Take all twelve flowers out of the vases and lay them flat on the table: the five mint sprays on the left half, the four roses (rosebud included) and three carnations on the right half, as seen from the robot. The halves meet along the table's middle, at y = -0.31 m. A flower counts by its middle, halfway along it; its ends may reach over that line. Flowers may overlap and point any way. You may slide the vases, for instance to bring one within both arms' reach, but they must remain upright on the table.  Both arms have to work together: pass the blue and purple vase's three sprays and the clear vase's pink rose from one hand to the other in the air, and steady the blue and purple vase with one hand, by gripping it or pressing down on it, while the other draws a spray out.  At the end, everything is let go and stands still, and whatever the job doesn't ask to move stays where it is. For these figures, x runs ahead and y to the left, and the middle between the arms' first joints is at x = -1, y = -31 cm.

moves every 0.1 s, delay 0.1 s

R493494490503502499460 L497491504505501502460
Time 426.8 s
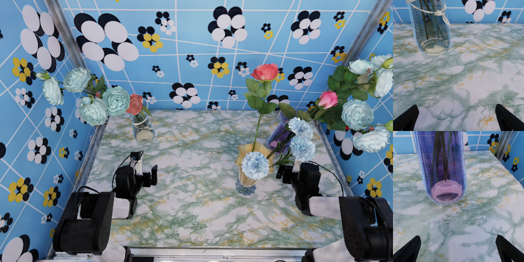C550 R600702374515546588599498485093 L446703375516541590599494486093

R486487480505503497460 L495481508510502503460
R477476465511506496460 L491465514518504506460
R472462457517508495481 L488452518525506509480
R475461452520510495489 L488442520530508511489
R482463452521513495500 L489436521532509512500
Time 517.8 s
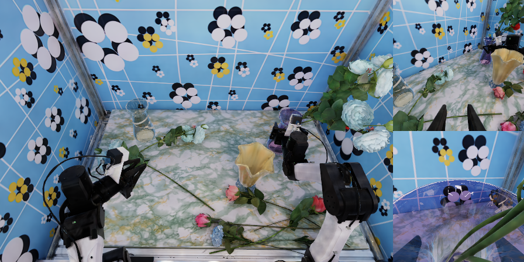C550 R598680410521514597598500479092 L459643341565516574575500434025

hold
hold
hold
R499499500500500500460
R500500500500500500460
R500500500500500500460
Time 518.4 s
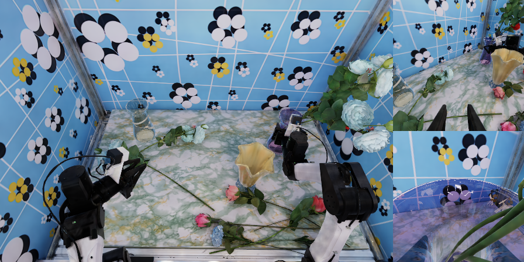C550 R598680410521514597598500479073 L459643341565516574575500434025

R500500500500500500460
R500500500500500500460
R500500500500500500460
R496499501500498500490
R492498501500495500490
R485497502500490500490
R478495503500484499490
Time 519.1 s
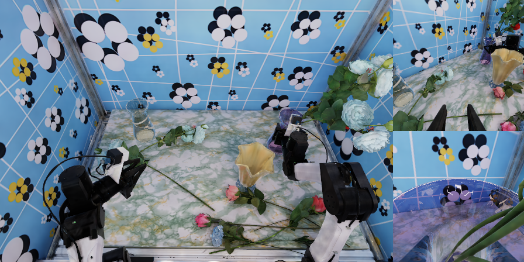C550 R598680410520514597598500480071 L459643341565516574575500434025

R472495504500480499490
R468496504500478500490
R465496503501477500490
R463495503501476500490
R464495503501475500490
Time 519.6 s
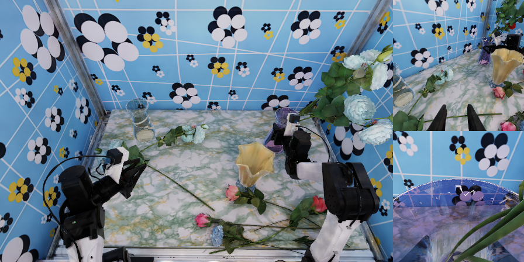C550 R593680412503515599600499497071 L459643341565516574575500434025

R465495503501475500490
R465495502501476500490
R464496501502476501490
R465496500502476501490
R465495500502476501490
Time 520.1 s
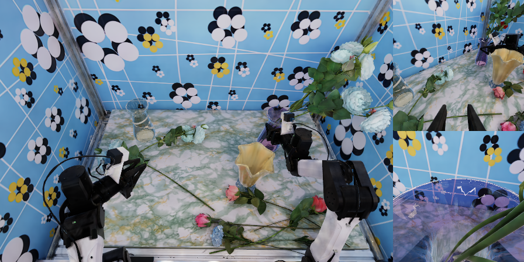C550 R584680414479515597598499521071 L459643341565516574575500434025

R465495499501476500490
R465495498501476500490
R466495497501476500490
R466495497501476501490
R467495496501476501490
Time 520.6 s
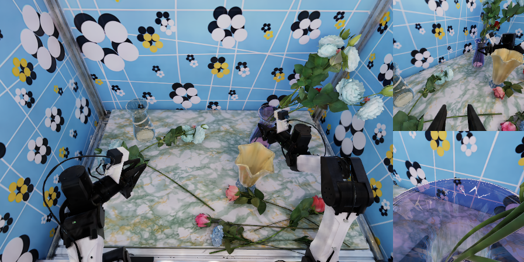C550 R574680416457515589590500544071 L459643341565516574575500434025

R468495496501476500490
R468495495501476500490
R468495495501476500490
R469495495501476500490
R469495494501476500490
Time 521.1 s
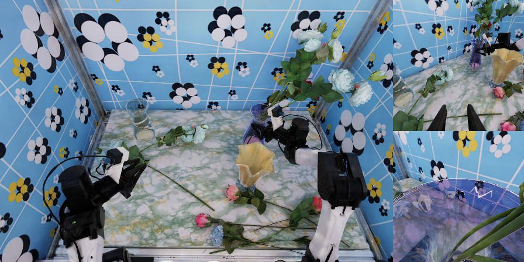C550 R566680417437515576577500564071 L459643341565516574575500434025

R468495493502477501490
R468496492502477501490
R468496492502477501490
R468497491501477500490
R471498490501481500490
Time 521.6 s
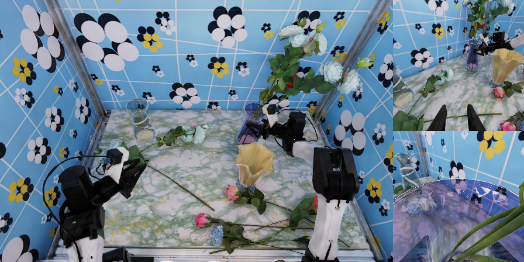C550 R559680419421514560561500579071 L459643341565516574575500434025

R474498489500484500490
R478498489500488501490
R482498490500490501490
R484498491500492501523
R485498491500493501522
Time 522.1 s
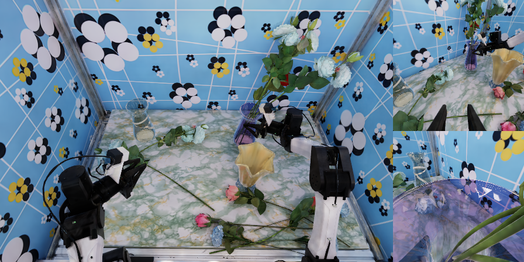C550 R555680418415514551552500586071 L459643341565516574575500434025

R486498492500494500521
R489500493500495500500
R493501495
R497501498
R498501498
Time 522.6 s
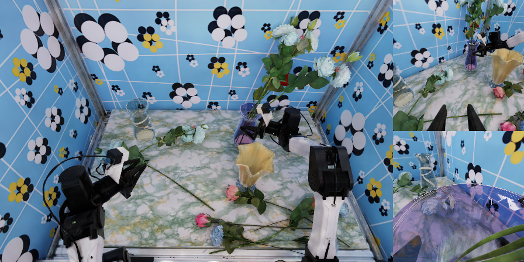C550 R552680417413513547547499588092 L459643341565516574575500434025

R498501498
R498501498
R498501498
R498501499
R499501499
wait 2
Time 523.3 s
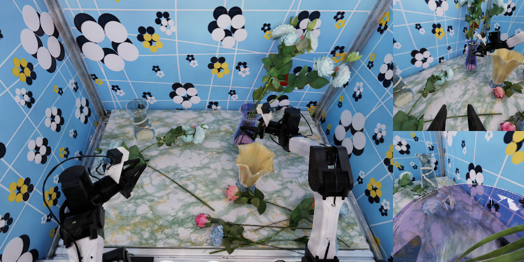C550 R552680416412513546547499588092 L459643341565516574575500434025

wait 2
R512500493 L507503512499502500540
R525500487 L514506523499504501540
R543500478 L527512541499506501540
R559498470 L532516554500504501527
R562486471499506502460 L538516559502502500519
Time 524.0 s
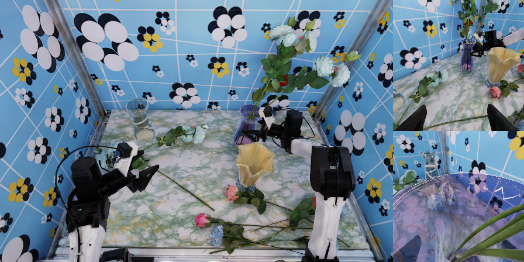C550 R556683412411514544544501590092 L466646347571519567569498428080

R555475475500509503460 L540513561504500500505
R537464481500514505460 L542510559507498499500
R526458488499518508481 L544504558509498498500
R521454493498524512490 L547499558512497497500
R523452498498530515500 L549495558513497495500
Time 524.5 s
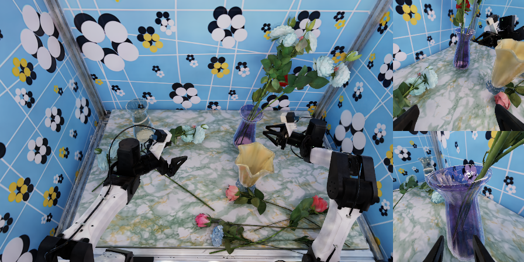C550 R572679403416513553554512583035 L486662368576525559563493422092

R525452500499533519500 L550498555513497494500
R526451501500535521500 L551501553512497494500
R523452501502533523500 L552503551512496493500
R523453500503533524500 L554505549512496492500
R521456501505530522500 L554508546512496491500
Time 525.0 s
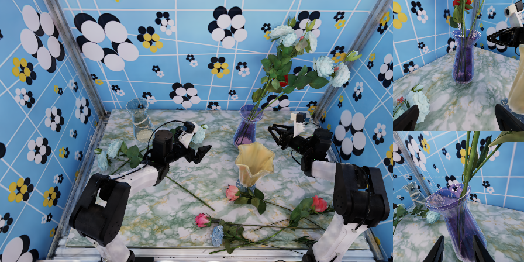C550 R576670400434504575572533561035 L509671386578520559561497421092

R520459502505528521500 L554511544511497491500
R515463511507522515500 L555511541511496491500
R511468518507517510500 L557510538510496490500
R512473515507513506500 L556504530509496491500
R515476512507511504500 L554500523507496492500
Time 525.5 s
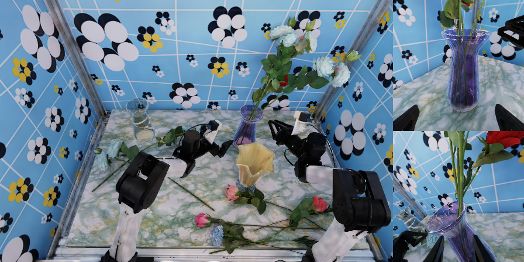C550 R575663402451495587576547546035 L533682400580509560560499420092

R516485507505509503500 L541495520505496494500
R515488505504508502500 L529493522504496495500
R514488504505507502500 L513497518501496497500
R514488504505507501500 L504504512499496499500
R512488503505506501500 L500510507497497500500
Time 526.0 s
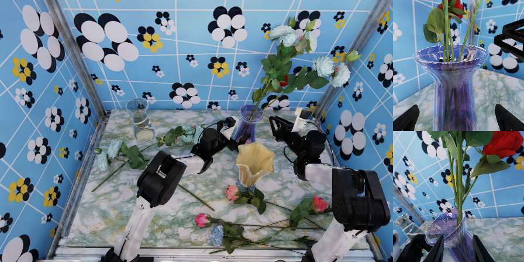C550 R576660403455492589577548543035 L548679406580499560560501420092

R509491502504505501500 L499511506497497501500
R505494501503503500500 L499511506498498500500
R503496500 L500510505498498500500
L500508504
L500504503
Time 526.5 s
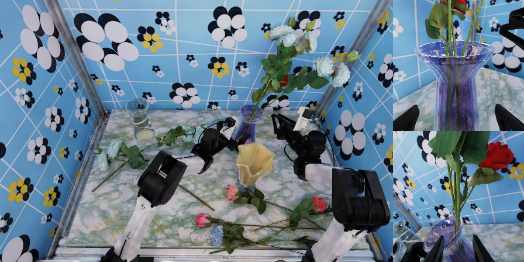C550 R578658404459488590578546542035 L548681407579500562562500421092

L500499502
L500497501
hold
hold
hold
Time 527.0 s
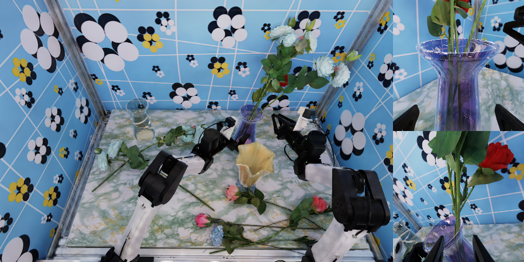C550 R578658404459488590578546542035 L548681408578500562562500422092

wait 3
L504501502
L508501505
R495499507499499500500 L514501510
R492498515 L516502513499499501500
R488497523498499501500 L518504514
R486503528496499501500 L520505513
R482509529494499501500 L519506511
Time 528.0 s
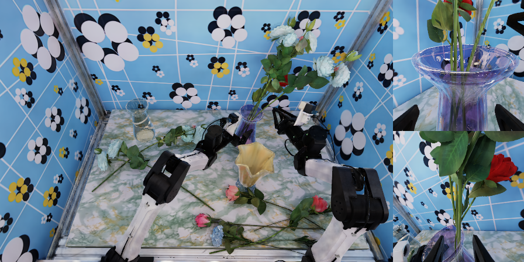C550 R578653409459485590578545543035 L553680413578498563563500422092

R481511528494500501500 L518506510497500502500
R485512524495501501500 L514506508497500502500
R488512521495501501500 L513504507498500502500
R492512515495501501500 L510503504498500502500
R493512512496501501500 L508502502
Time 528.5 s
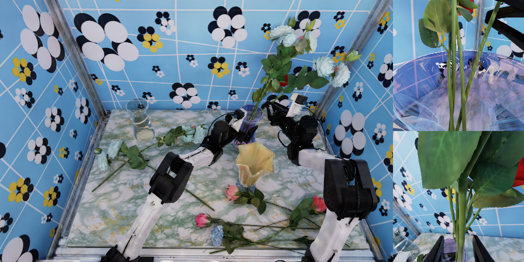C550 R573652418458487590577546543035 L558679418578498563563500422092

R494511507496501501500 L506503500
R493512505496500500500 L505503499
R494511504496500500500 L504504499
R494510504497500500500 L504505498
R494509504 L503504498
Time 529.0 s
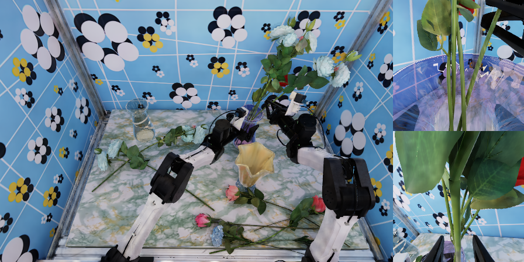C550 R573653419458488590578547542035 L559679418577499563563500423092

R494509503 L503503498
R495509503 L502501499
R497507502
R500504501
hold
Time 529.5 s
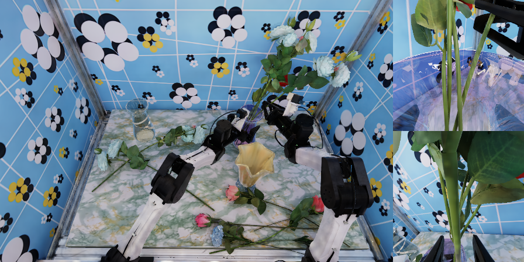C550 R571655420458490590577548541035 L560680418578501563563500422092

hold
L499499500500500500467
L499499500500500500467
L499499500500500500482
L499500501500499500488
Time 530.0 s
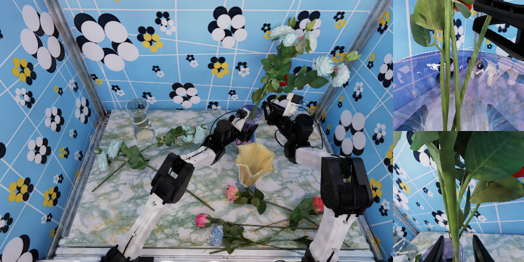C550 R571656420458490590578548541035 L560680418578501563563500422071

L499499501500499500488
L499500501500499500488
R500499500500500500465
R500499500500500500465
R500499500500500500486
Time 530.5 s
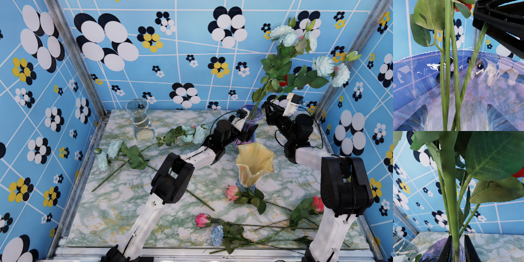C550 R571655420458490590578548541009 L560680418578501563563500422071

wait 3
R503489498500501500499
R506478496501501499499
R509456496501501497499
R511435494502500496499
R511414492504499494499
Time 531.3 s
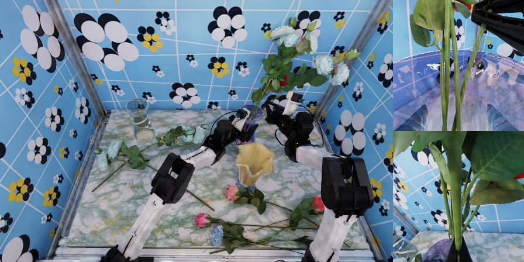C550 R572654421459493591578548539002 L560680418577501564564500423071

R511404490506499493499
R507409489504497493499
R505419489501496494499
R504429490498496496499
R506433489496497497499
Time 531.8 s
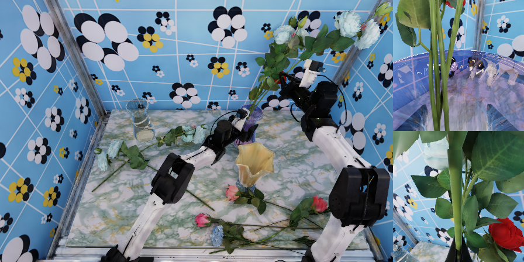C550 R577618422459488590582539542002 L560680418577501564564499423071

R506440489496497498499
R505450491496497499499
R505474497494498500499
R506492503491499501499
R505509506490499501499 L500500499500501500522
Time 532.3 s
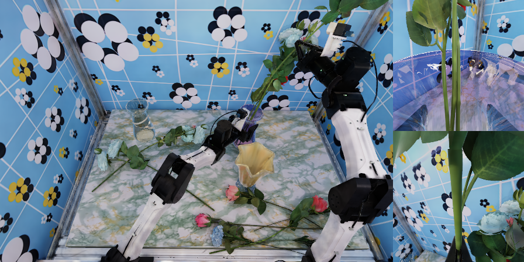C550 R579588417457483589582534546002 L560680418577501564564499423071

R503512505492499501499 L500500499500501500522
R502512502494499501499 L500500499500501500516
R502507501497499501499
R502503500
R502502500
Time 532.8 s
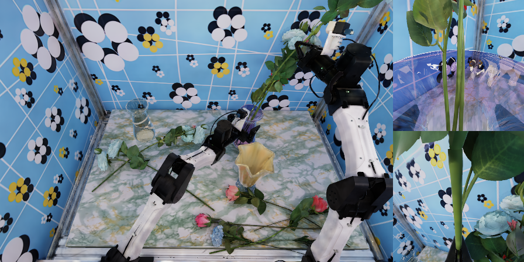C550 R579590418457489590582538544002 L560680418577501564564499423092

R502503500
R501502500
R500502500
R499502500
R500502500 L501498499
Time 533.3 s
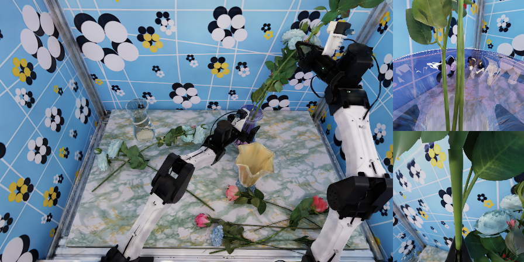C550 R580590418457489589581538544002 L560681418577501564564499423092

L501498500
L500498500
R500498499 L500498500
R500497499 L500498500
R500498499
R500498499
R500497499
R500497499
R500497499
R500497499
R500497499
R500497499
R500497499
R500497499
R500497499
R500497499
R500497499
R500497499
R500498499
R500498499
R500498499 L493500494
L486501488
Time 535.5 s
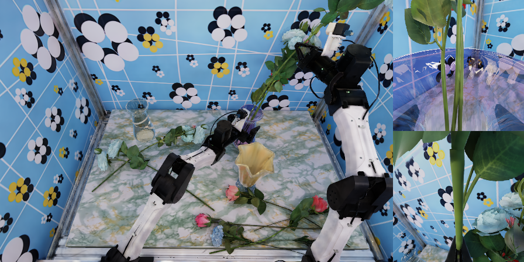C550 R580591418457490589581539544002 L560681417577501563563499423092

L474501478
L465497472
L459489472503500498460
L458477474506500496460
L457467478508502497462
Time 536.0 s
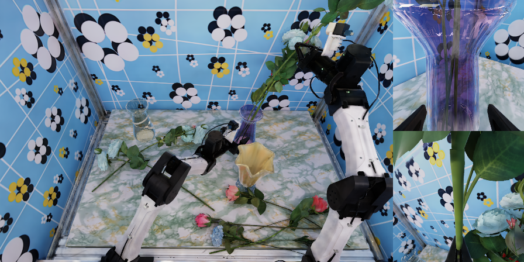C550 R580591418457490589581539544002 L549690407577509563563497422063

L457464480508505498483
R492494490503497499499 L460457482507510502491
R483490480505494499499 L464453481507513505500
R469487462509489498499 L471444475506518508500
R459483448513485498499 L477443467503522512500
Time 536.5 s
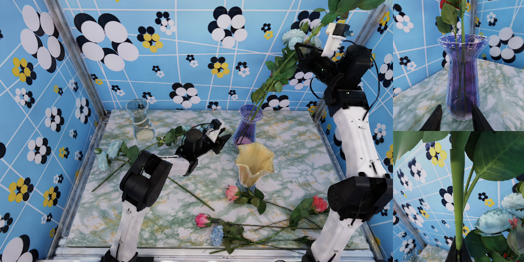C550 R579591417455489589580538546002 L532677401581506558558503418036

R448483436517480497499 L482448462501524514500
R444485432520478496499 L483454459499524515500
R446494432520478495499 L484459459498523515500
R448502435519479495499 L483463457497523515500
R450508435519480495499 L482466455496522513500
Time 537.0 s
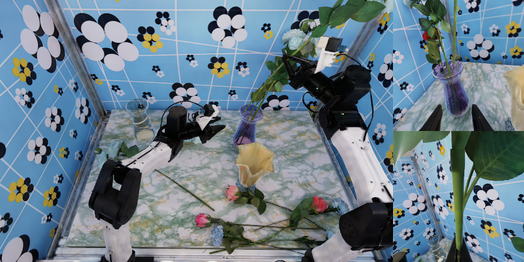C550 R561588394435477573568525569002 L524651390592513536534516407036

R452511435519480495499 L481467453496521512500
R455513433519480496499 L480470450496520511500
R457514432520481496499 L479469448496519509500
R459516431519481497499 L478469446496518508500
R460518431519481497499 L478470445496517506500
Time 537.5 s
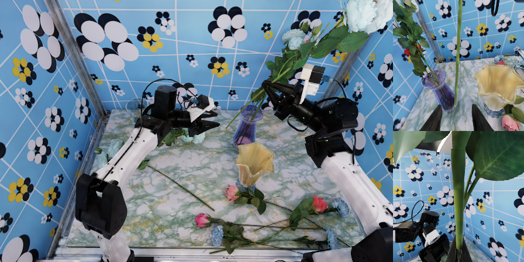C550 R542594369418467547548506587002 L517634376596524516511522403036

R464519433518482497499 L478470443496517505500
R466521435518482498499 L478471441496517504500
R472521443515485498499 L479471439496516503500
R476521451513486498499 L481473438495515502500
R482519463510490499499 L485478439494514502500
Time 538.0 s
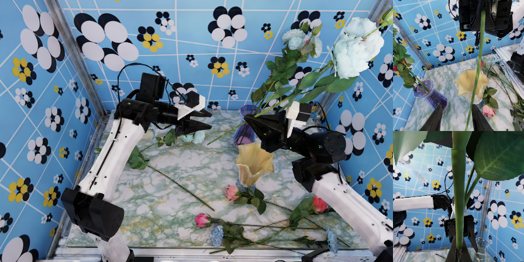C550 R528599343409462518525484595002 L510619360596528500492527404036

R486517472507492499499 L489480441494513501500
R490514484503496499499 L499489452494511500500
R494511493 L508497462493508500500
R496510498 L514502473493506500500
R496511501497499498499 L515503481494504500500
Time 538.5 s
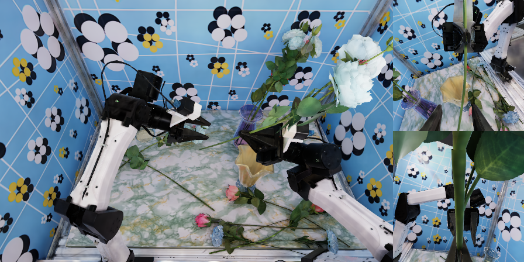C550 R525601334408460506518474595002 L509612344595529489480528406036

R495513502496499497499 L510501491495501500500
R495513503495499497499 L505501496496500500500
R496512503495500498499 L501500497496499500500
R496509503495500498499 L500500496496499501500
R498505503497500499499 L499501495496500501500
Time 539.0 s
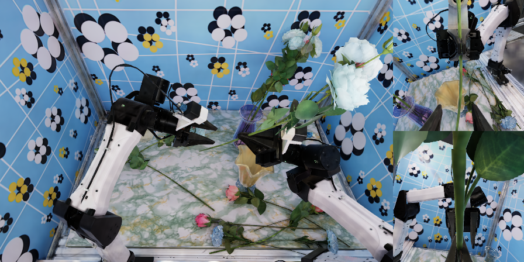C550 R524603334408462506517474595002 L512613342595528486478527406036

R500501502 L499501495496500501500
L499500495497500501500
L499500495497500501500
L499501496
L500501497
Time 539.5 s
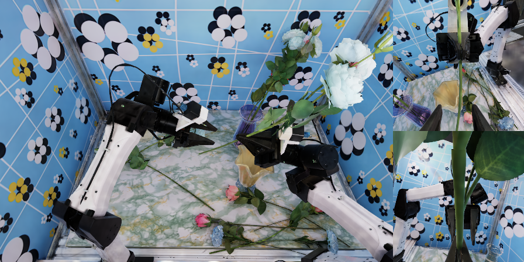C550 R524604334408462506516476596002 L512613341595528486479524405036

hold
hold
hold
hold
hold
hold
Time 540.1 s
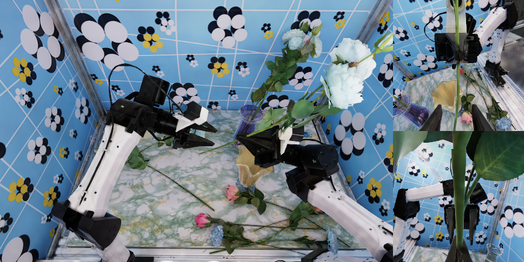C550 R524604334408462506516476596002 L512613340595529485478523405036

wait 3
L507502499
L514504498
L521504497502501499500
L524502499503500498500
L525501502504499498500
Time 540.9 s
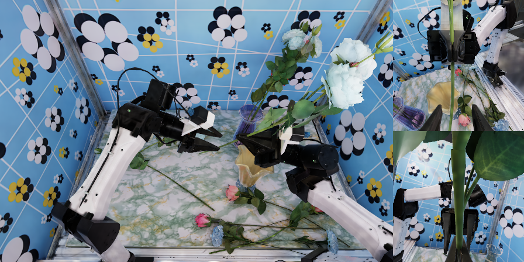C550 R524604334408462506516476596002 L516616338594530483476521405036

L524500503504498498500
L521498505504498498500
L517498505504498498500
L512497506504498498500
L509498506503498498500
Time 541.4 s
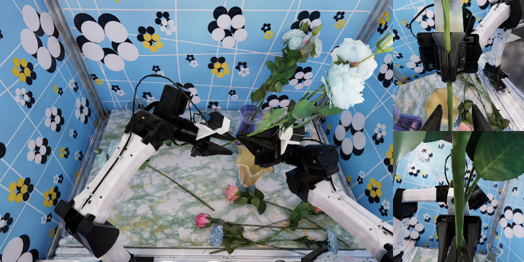C550 R524604334408462506516476596002 L524618337594530483476522405036

L505497505503498498500
L503497504502499498500
L502495503502499498500
L501494502503499498500
L501495502503500499500
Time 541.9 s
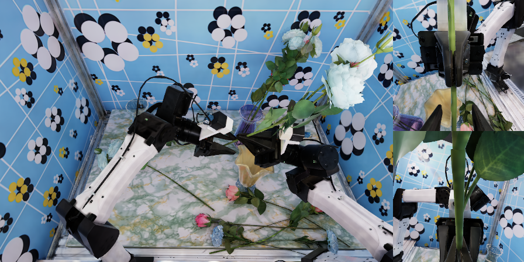C550 R524604334408462506516476596002 L526618338594529484477522405036

L501496501
L501497501
L501497501
L500498501
hold
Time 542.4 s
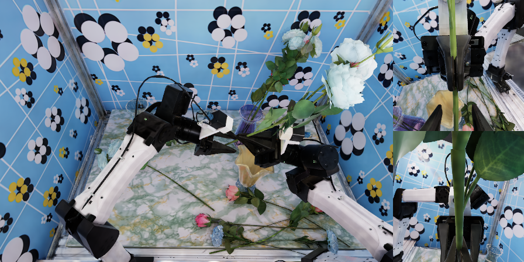C550 R524604334408462506516476596002 L526617338595528485478524406036

L501503501
L501503502
L501504502
L501504502
L501504501
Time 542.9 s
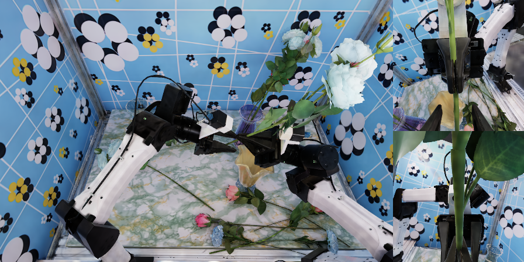C550 R524604334408462506516476596002 L526616338595528485477525406036

L500503501
L500502501
L500501500499500500464
L500501500499500500464
L500501500500500500485
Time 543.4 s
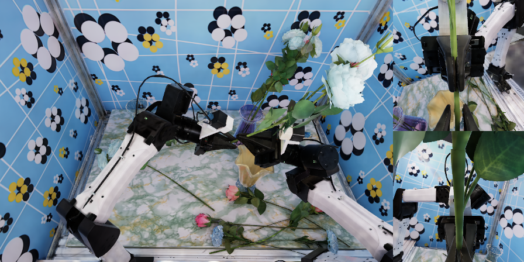C550 R524604334408462506516476596002 L526617338594529485477525406009

hold
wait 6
R499500500500500500533
R499500500500500500533
R500499500500500500522
L500497500
